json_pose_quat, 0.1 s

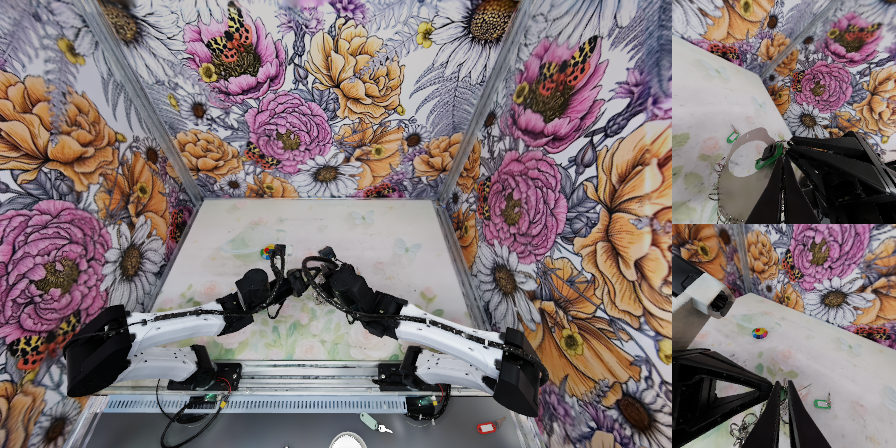R 235 -48 232, 80 48 -36, 54 -84 8, 9. L 230 -21 220, 56 -82 -12, -48 -44 76, 2. Camera -149 -83 875, 65 1 -76, 0 -100 0
{"right": {"position": [0.235, -0.048, 0.232], "rotation": [0.126, -0.783, -0.254, -0.553], "gripper": 0.009}, "left": {"position": [0.230, -0.021, 0.220], "rotation": [0.530, 0.746, -0.038, 0.401], "gripper": 0.002}}

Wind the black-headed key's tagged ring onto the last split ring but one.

{"right": {"gripper": 0.008}, "left": {"gripper": 0.000}}
